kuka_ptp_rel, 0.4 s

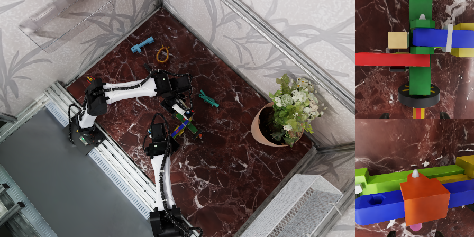R joints 54 98 74 -61 14 -35, 226 -63 100, 25 -6 -97, 97 -3 25, 32. L joints -29 121 105 -64 16 58, 370 46 105, 1 -33 -94, -100 -3 0, 43. Camera 179 -152 1166, 15 15 -98, 71 -70 0

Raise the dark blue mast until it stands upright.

R: PTP_REL {A1 0.00, A2 0.11, A3 0.00, A4 0.00, A5 0.00, A6 0.00}
R: GRIP(32.8)
L: PTP_REL {A1 9.23, A2 -4.82, A3 -12.94, A4 7.70, A5 11.53, A6 7.86}
L: GRIP(44.3)
